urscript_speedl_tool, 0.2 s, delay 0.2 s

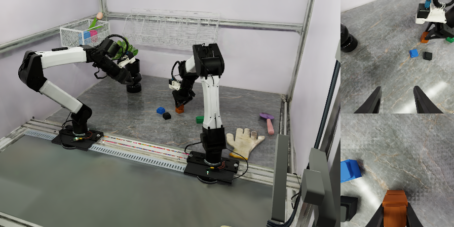R 47 692 1310, -22 92 32, 82 0 57, 30. L -203 545 1277, 53 72 45, 65 0 -76, 50. Camera 735, 0 49 87, 100 0 0

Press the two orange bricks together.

speedl(in_tool([-0.003, -0.001, -0.001, 0.00, 0.00, 0.00]), a=5) # right
rq_move(218) # right
speedl(in_tool([0.000, 0.000, 0.000, 0.00, 0.00, 0.00]), a=5) # left
rq_move(117) # left
